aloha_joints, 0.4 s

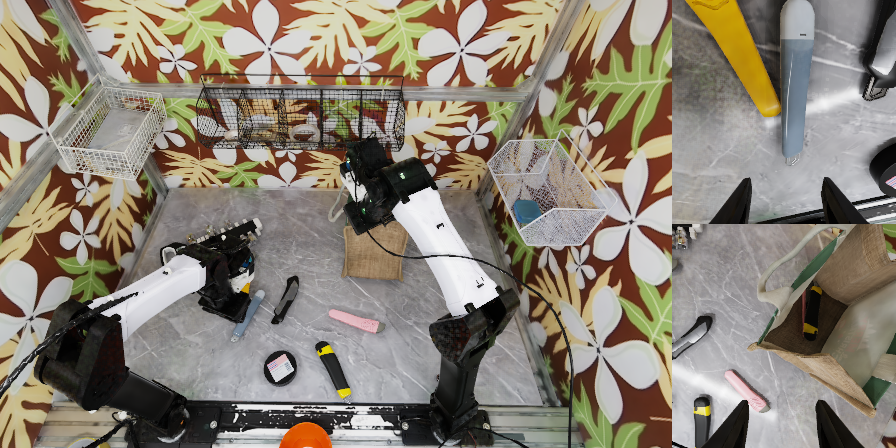R joints 29 106 126 -83 7 -3, 366 -119 300, 44 11 -89, 47 -87 13, 46. L joints -23 88 60 -62 0 -3, 229 205 80, -2 0 -100, -36 -93 1, 48. Camera -120 -56 886, 63 0 -78, 1 -100 0
[-0.408, 1.533, 1.043, -1.090, 0.008, -0.048, 0.52, 0.500, 1.851, 2.202, -1.452, 0.119, -0.057, 0.50]

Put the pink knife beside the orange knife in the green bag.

[-0.408, 1.533, 1.042, -1.090, 0.001, -0.048, 0.52, 0.630, 1.779, 1.966, -1.458, 0.175, -0.178, 0.51]
